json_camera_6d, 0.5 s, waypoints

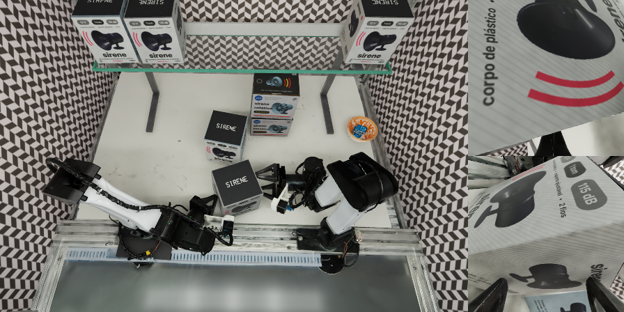R 82 91 880, -99 2 11, -10 -72 -69, 75. L -65 138 859, 49 -50 71, -9 78 61, 0. Camera 919, 0 -46 -89
{"right": {"position": [0.082, 0.091, 0.880], "rotation": [-0.064, 0.696, -0.715, -0.095, -0.718, -0.690], "gripper": 0.075}, "left": {"position": [-0.065, 0.138, 0.859], "rotation": [0.865, 0.369, -0.340, -0.094, 0.784, 0.613], "gripper": 0.000}}

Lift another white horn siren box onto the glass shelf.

{"right": {"position": [0.076, 0.096, 0.848], "rotation": [0.021, 0.681, -0.732, -0.118, -0.726, -0.678], "gripper": 0.076}, "left": {"position": [-0.048, 0.121, 0.818], "rotation": [0.838, 0.312, -0.449, 0.015, 0.808, 0.589], "gripper": 0.000}}
